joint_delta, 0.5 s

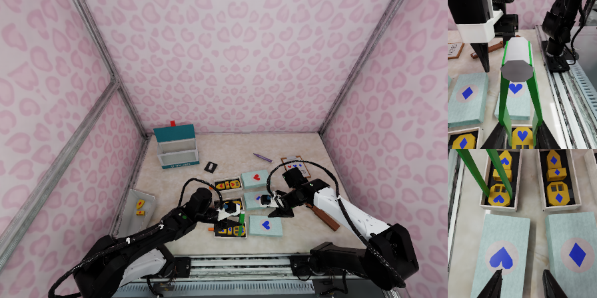R joints 22 73 48 -52 -32 -67, 189 -131 108, -3 57 -82, 100 4 0, 40. L joints -44 63 26 6 43 23, 138 10 152, -3 -92 -38, -100 3 0, 32. Camera -112 66 893, 64 0 -77, -1 -100 0

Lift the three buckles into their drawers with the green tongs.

R500500500500500500499 L499495495498487497490
